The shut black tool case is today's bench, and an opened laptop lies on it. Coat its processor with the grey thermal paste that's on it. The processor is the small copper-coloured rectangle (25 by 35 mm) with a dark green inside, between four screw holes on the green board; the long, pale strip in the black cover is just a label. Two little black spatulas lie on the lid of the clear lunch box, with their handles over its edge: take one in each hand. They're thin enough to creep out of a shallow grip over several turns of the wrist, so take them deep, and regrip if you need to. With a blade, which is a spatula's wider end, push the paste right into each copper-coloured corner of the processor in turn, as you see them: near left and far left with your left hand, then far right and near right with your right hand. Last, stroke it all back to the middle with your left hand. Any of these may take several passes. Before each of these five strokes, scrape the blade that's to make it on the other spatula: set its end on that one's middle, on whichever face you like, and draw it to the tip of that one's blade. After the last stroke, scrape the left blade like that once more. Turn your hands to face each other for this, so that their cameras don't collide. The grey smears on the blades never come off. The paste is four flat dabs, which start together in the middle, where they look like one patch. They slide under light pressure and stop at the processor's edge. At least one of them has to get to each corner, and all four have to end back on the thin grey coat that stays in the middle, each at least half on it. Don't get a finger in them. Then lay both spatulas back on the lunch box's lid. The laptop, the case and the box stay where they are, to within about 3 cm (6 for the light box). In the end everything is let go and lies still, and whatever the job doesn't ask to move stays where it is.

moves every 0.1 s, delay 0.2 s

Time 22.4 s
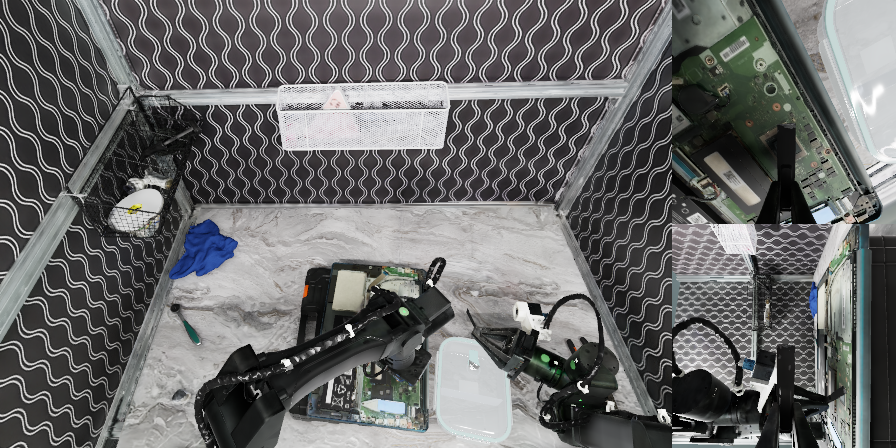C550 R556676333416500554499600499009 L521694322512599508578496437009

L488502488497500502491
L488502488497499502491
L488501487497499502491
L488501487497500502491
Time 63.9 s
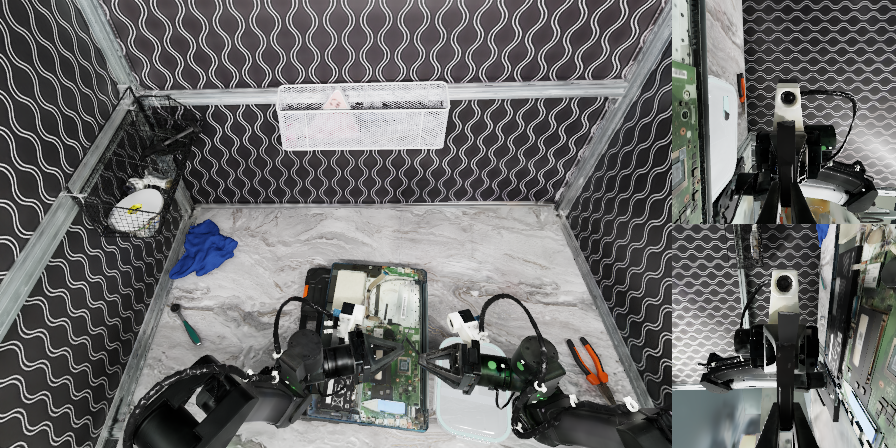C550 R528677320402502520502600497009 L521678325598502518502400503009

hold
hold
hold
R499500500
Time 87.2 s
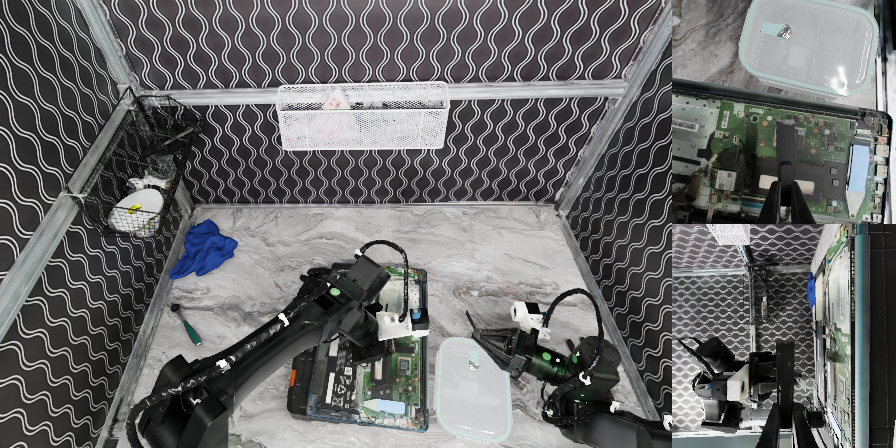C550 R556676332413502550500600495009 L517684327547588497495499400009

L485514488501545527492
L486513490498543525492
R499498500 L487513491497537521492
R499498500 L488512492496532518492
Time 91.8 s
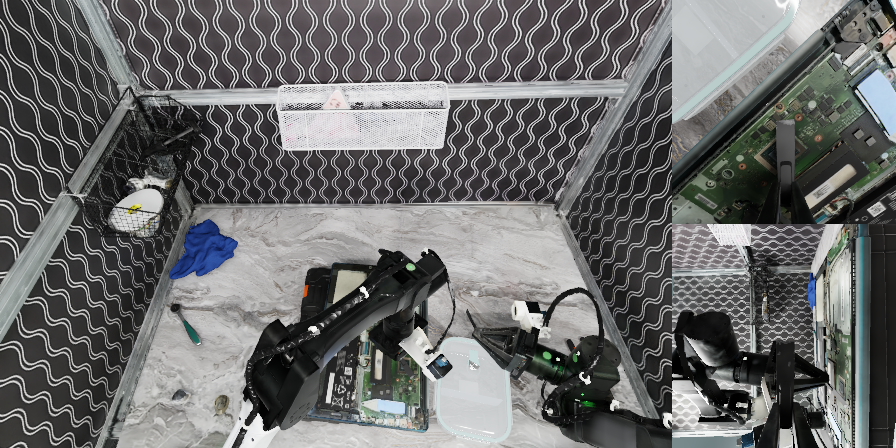C550 R556676332413502550500600496009 L521694328505598483424493436009

L493508509
L493510510
L492510512502500503492
L491511513502500503492
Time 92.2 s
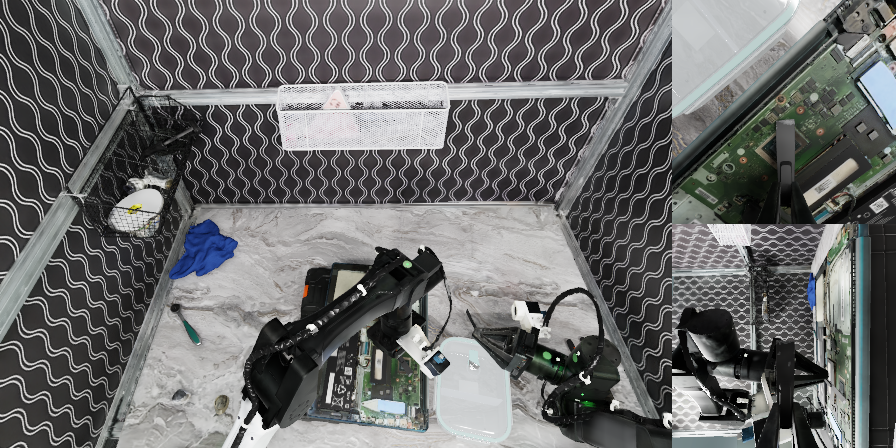C550 R556676332413502550500600496009 L520694330506598483424494436009

L490511514502500503492
L491511514502500504492
L491512514502501504492
L492513513502501504492
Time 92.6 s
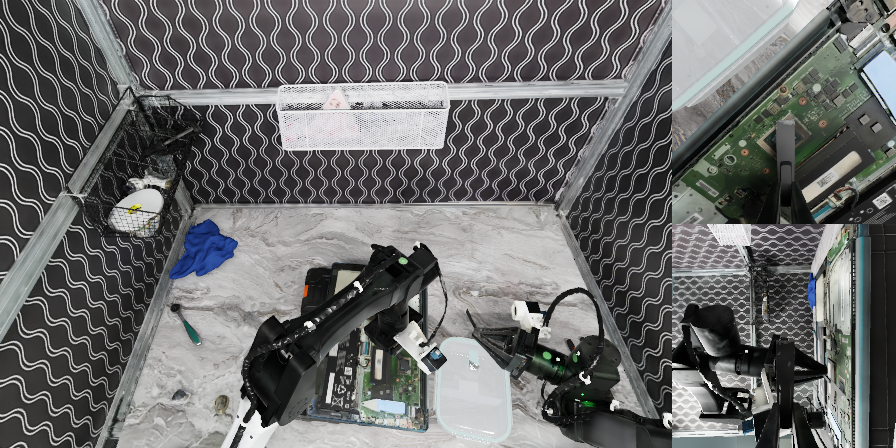C550 R556676332413502550500600496009 L519694331507598483424494435009

L491514512501501504492
L492514510501501505492
L493514508501501505492
L493514506501501505492
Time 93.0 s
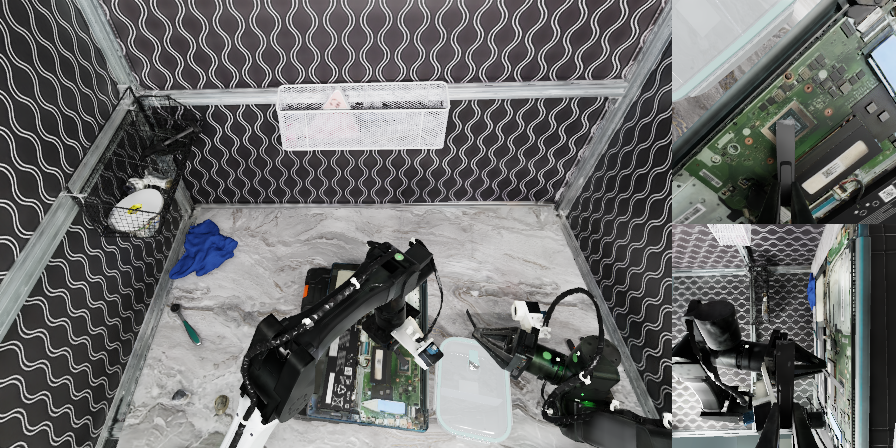C550 R556676332413502550500600496009 L518694334508598484424496435009

L493514504501501505492
L500500500500500500492
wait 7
L500498500
L500495500
L500490500
L499486499
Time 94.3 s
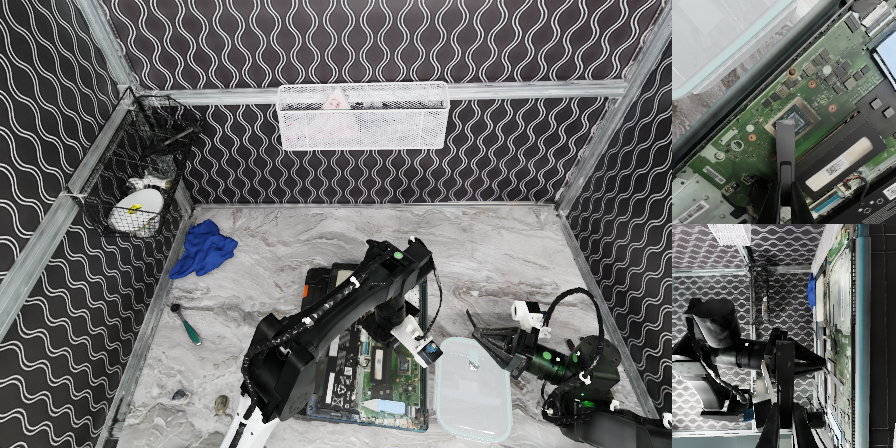C550 R556676332413502550500600496009 L519694335509598484424496435009

L502488501500495496492
L505492503501490491492
L503492501500482486492
L503484500501475481492
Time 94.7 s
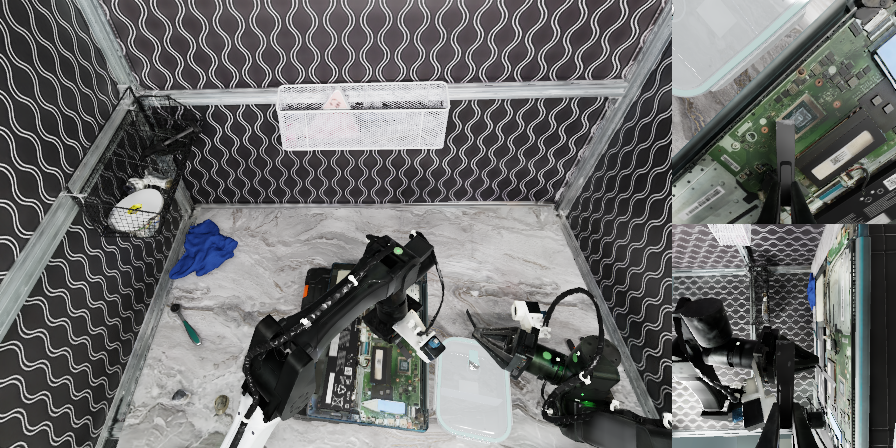C550 R556676332413502550500600496009 L520692336511598486424499435009

L503473499500468476492
L505470498499465474492
L507472497495462472492
L508474496492460471492
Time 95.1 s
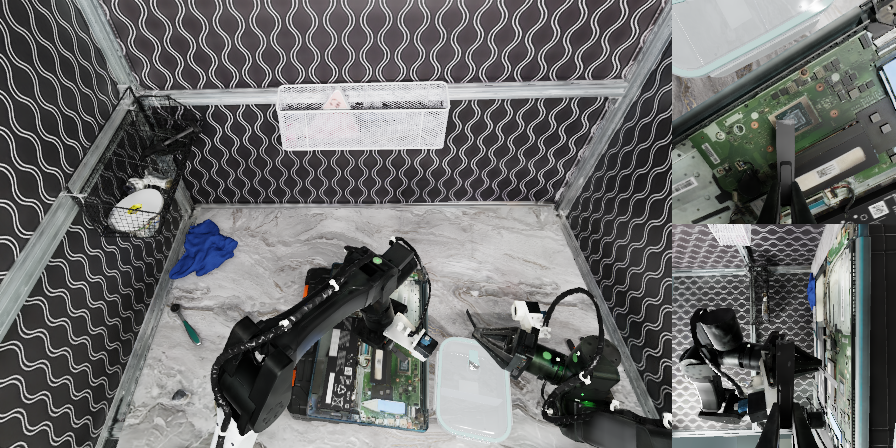C550 R556676332413502550500600496009 L516693333524596487442503419009

L509474494487459469492
L511472494485458466492
L513469494481459464492
L514467494479460463492
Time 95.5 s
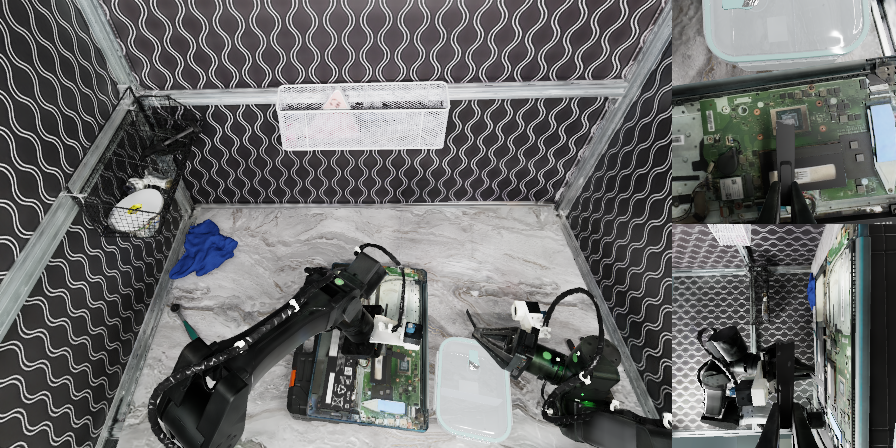C550 R556676332413502550500600496009 L513690329547588492479502402009

L515464495476462462492
L515462494474464461492
L514459495472468460492
L513456496470471460492
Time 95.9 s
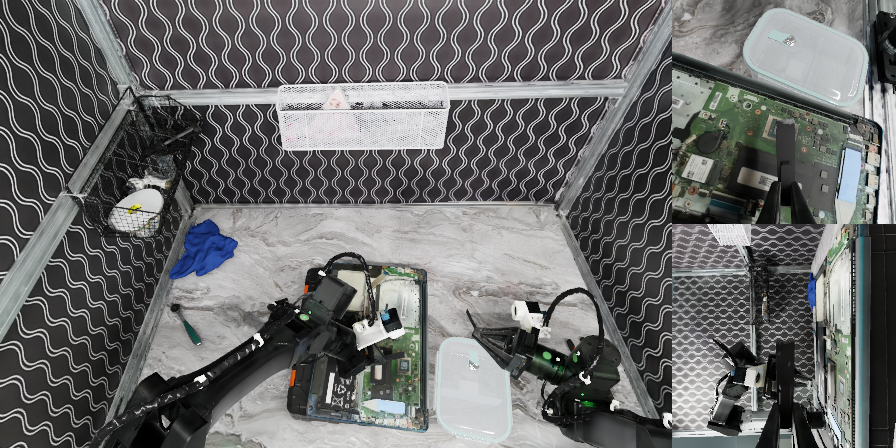C550 R556676332413502550500600496009 L512688324570571499519480404009

L510455498470475461492
L508455499470478461492
L505457500472482463492
L502458501473485464492
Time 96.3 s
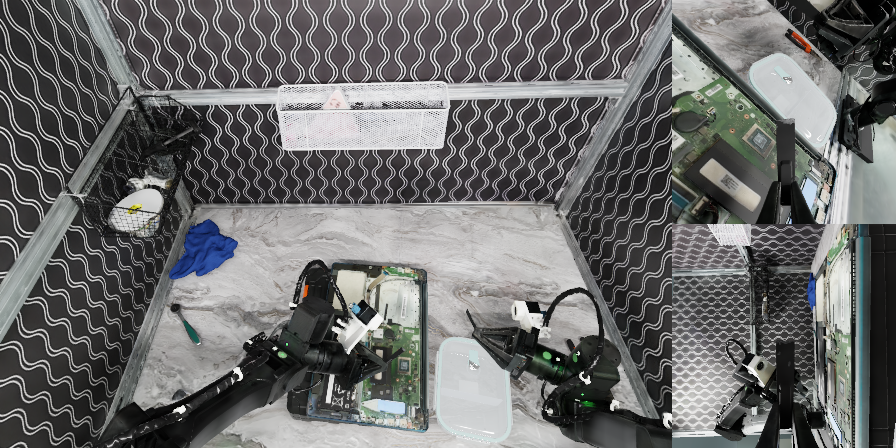C550 R556676332413502550500600496009 L513685320588548505536442427009

R487501497500496500492 L501456502476488466492
R474501494500491500492 L501456503478490467492
R454502490500485500492 L505461502479492469492
R442503489500481500492 L506468500479494471492
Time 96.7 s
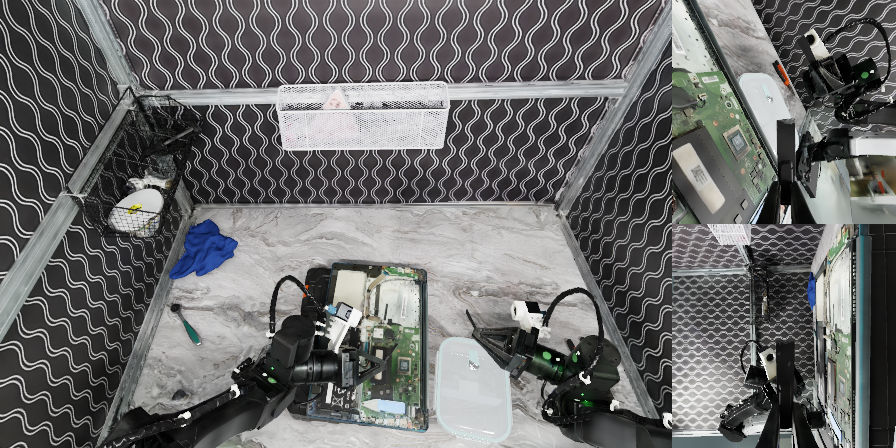C550 R555676332412502548500600496009 L512681320596526511528414457009

R441504492501481500492 L507475498479495475492
R445502496502483500492 L506479498480495477492
R458500501503490500492 L509484497483497483492
R467498502504494501492 L511491497485498489492
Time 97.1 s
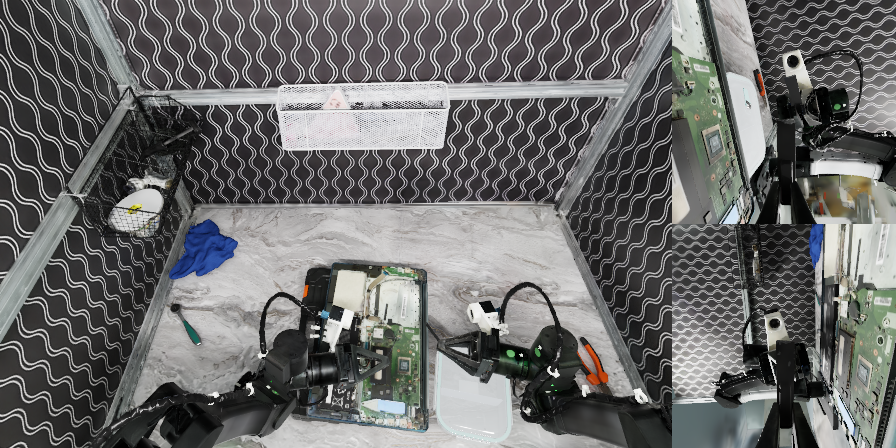C550 R536677327403503524501600493009 L514680320599510514512402485009

R482499503503499501492 L508488498492498492492
R491501504 L504485499498498493492
R497500504 L501483502502497494492
R498500503 L501484502504498494492
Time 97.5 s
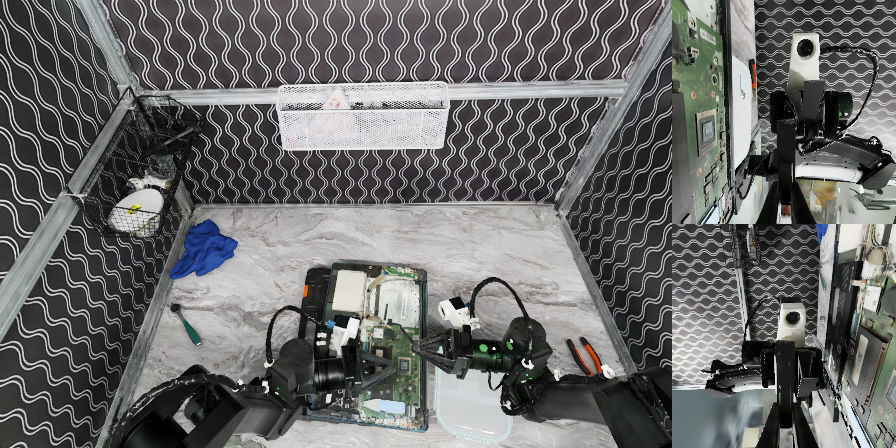C550 R526677326401503515502600495009 L517682319599507513506400504009

R498501502 L501485501505498495492
R498501501 L501485501505498495492
R498501501 L501487501505499496492
L500489500504499496492
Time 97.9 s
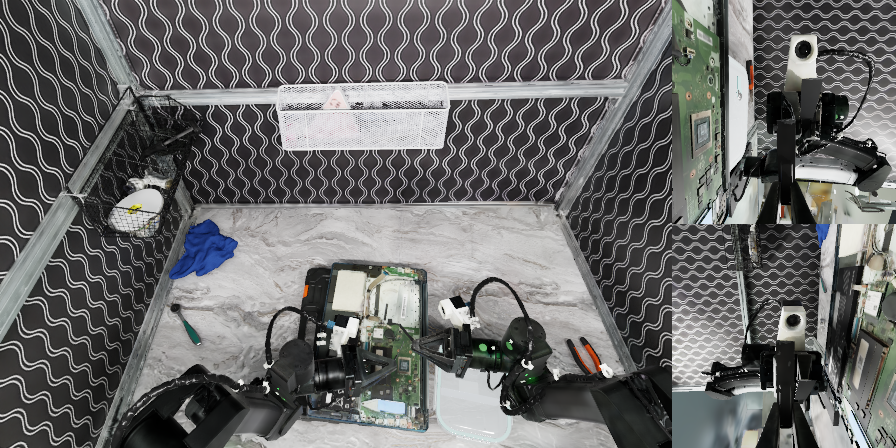C550 R526677327401502517502600496009 L517681319599505514504400505009

L500492500503500498492
L500495499
L500498499
hold
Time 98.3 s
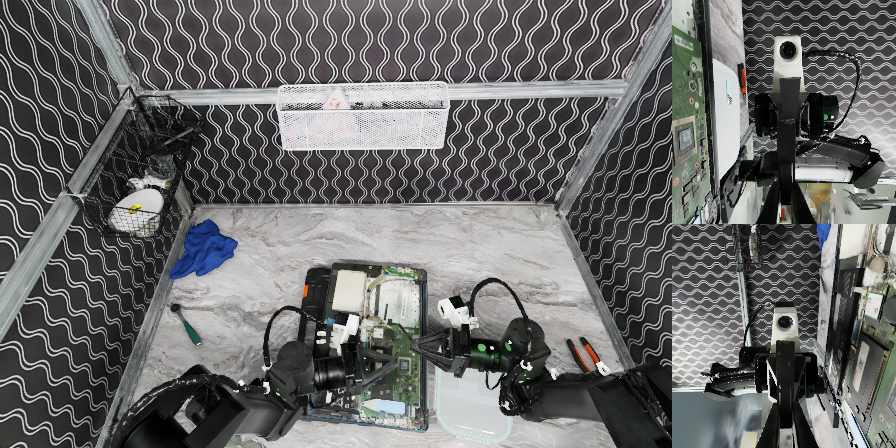C550 R526677327401502517501600497009 L517679319599502515501400502009

hold
hold
hold
hold
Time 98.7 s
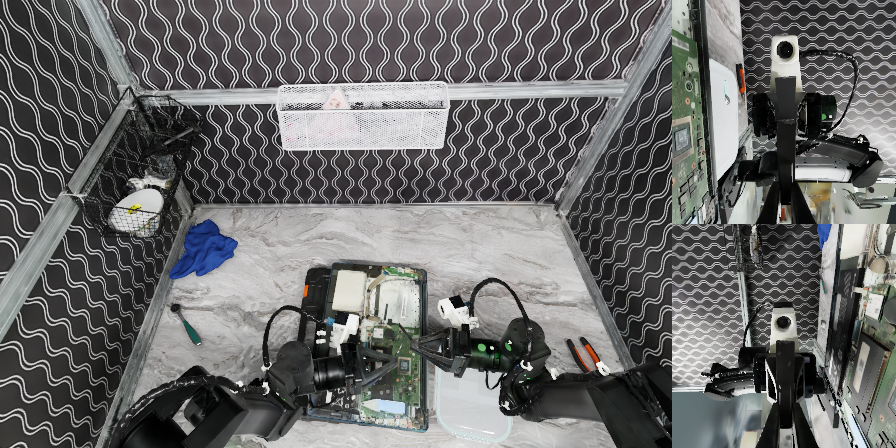C550 R526677327401502517501600497009 L517678319599501515501400501009

L500502500
L500502500
hold
hold
hold
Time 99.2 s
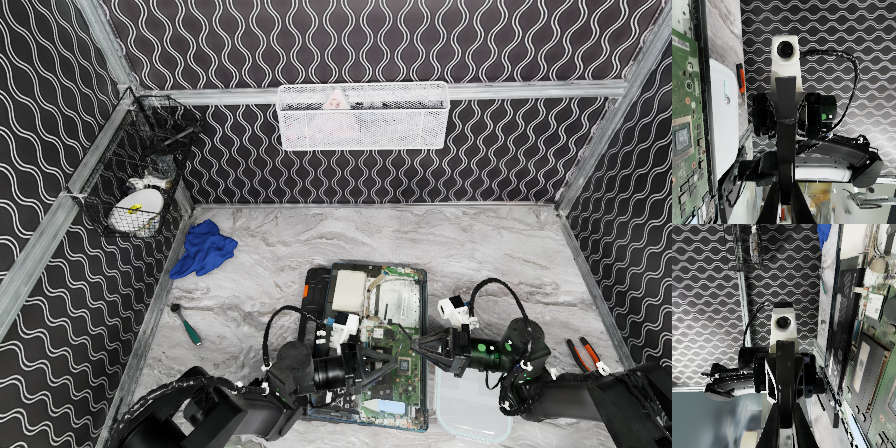C550 R525677327401502517501600497009 L517678319599501515501400501009

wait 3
L502499503
L504499505
L505499506
L506500505
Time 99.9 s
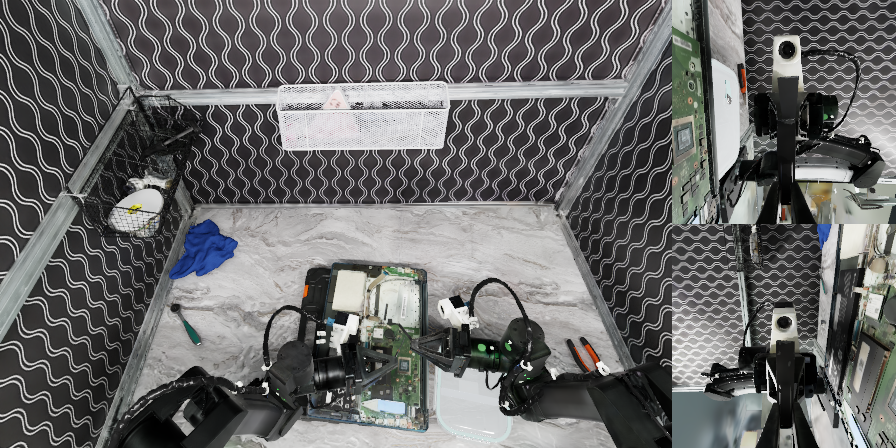C550 R525677327401502517501600497009 L517678320599502515501400501009

L506504504
L505506503
L503507502
L502507502
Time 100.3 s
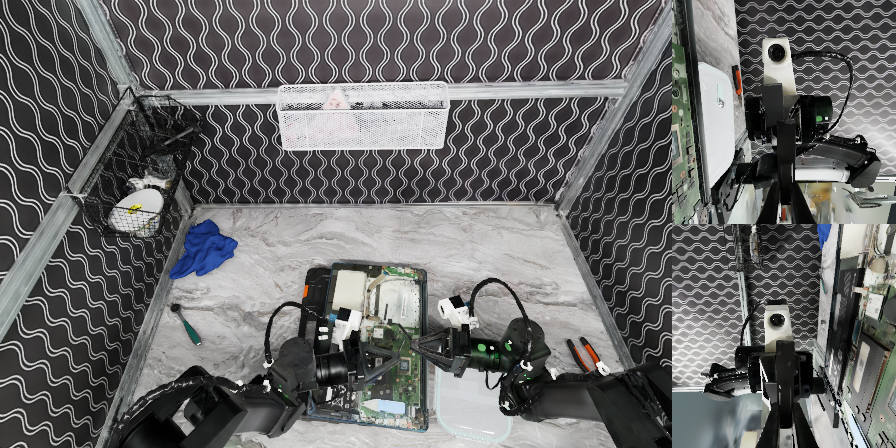C550 R525677327401502517501600497009 L519676320599500515500400499009

L502507502
L502507502
L502506502
L501503501
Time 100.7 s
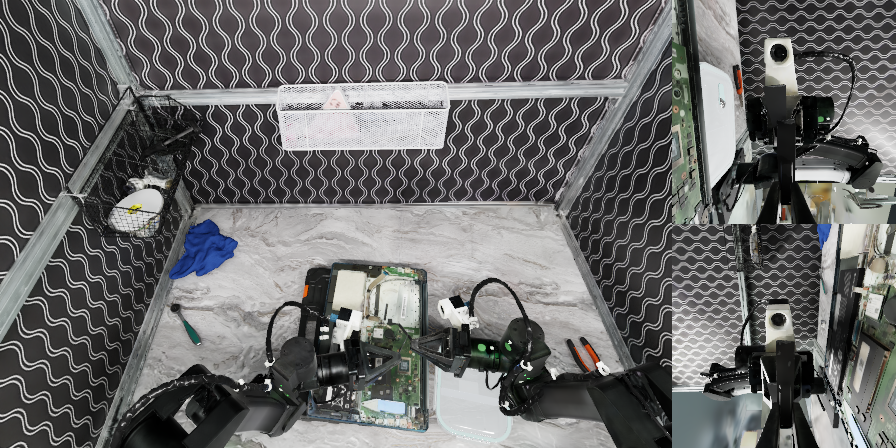C550 R526677327402502517501600497009 L519677321599501515501400500009

hold
hold
hold
hold
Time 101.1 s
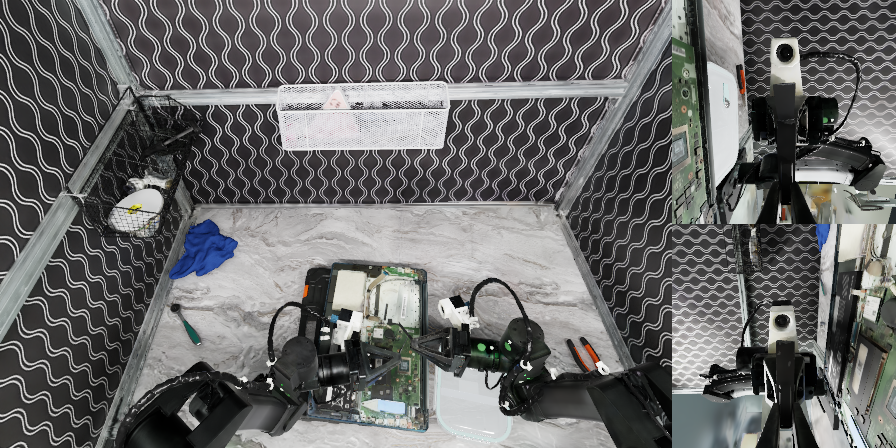C550 R526677328402502518501600496009 L519678321599502515502400501009

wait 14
L500499501
hold
L499499504
L497499507
L496499509
R499500498 L495499509
R499500498 L494499511
R499499498 L493499514
R499500498 L493500515
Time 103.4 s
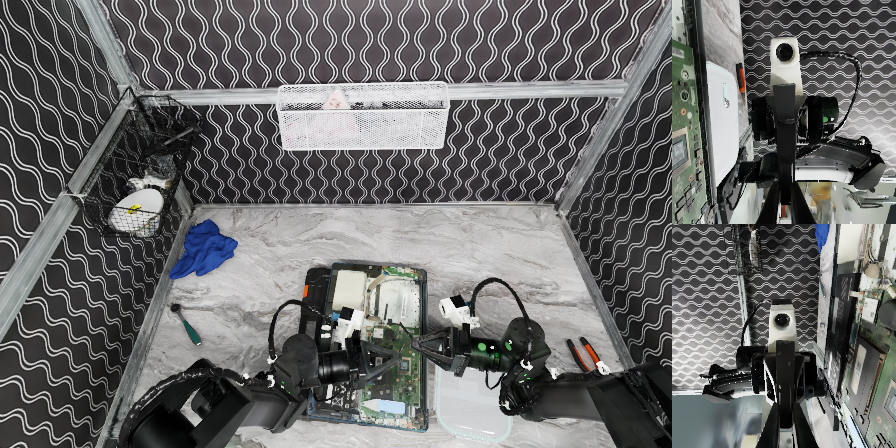C550 R526677328402502519501600496009 L519678322599502513501400501009

R498500497 L493500514
R498499497 L493500514
R498500497 L492500514
R498500497 L492501514
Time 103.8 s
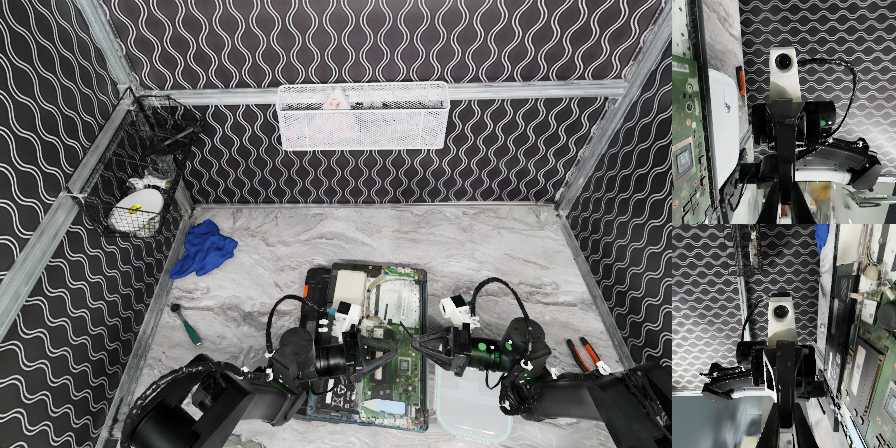C550 R526677328402502519501600496009 L518678325599501513501400501009

R498500497 L492501513
R498500497 L492501512
R498499497 L492501512
R513502494498496499492 L485502506497498502492
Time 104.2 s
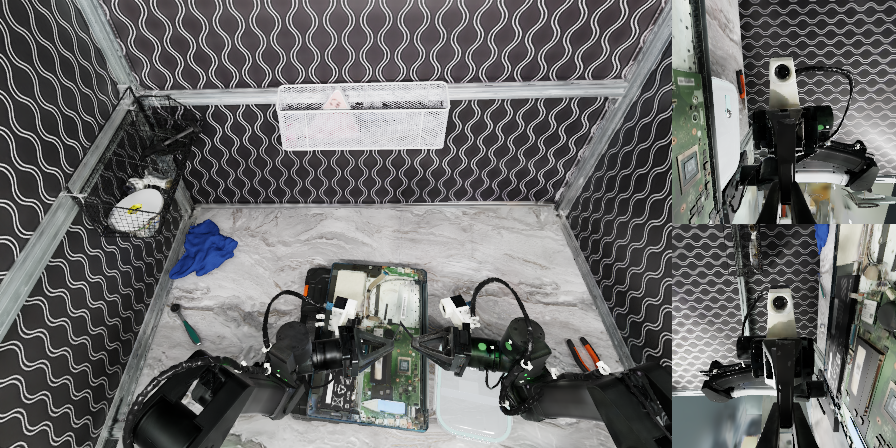C550 R526677328402502519501600496009 L516678328599501513501400500009

R527505490496494499492 L478503500496498503492
R535508499496500496492 L481508489500497509492
R534511505496505493492 L487511479506497514492
R524511505499505492492 L497514473512498518492
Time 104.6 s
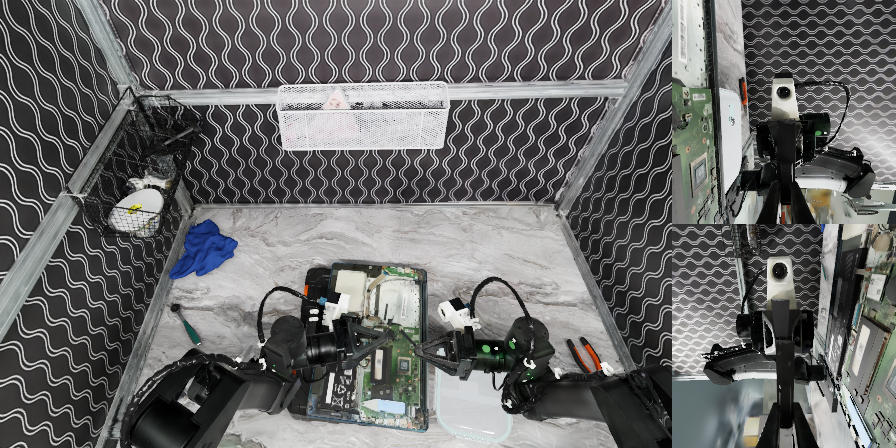C550 R529677324400502510502600496009 L513677331599502517502400501009

R519512507501505491492 L502520473515499521492
R518512510502506490492 L503527473517499525492
R518512510503506489492 L501531473518499528492
R518512508504506489492 L501529473522500530492
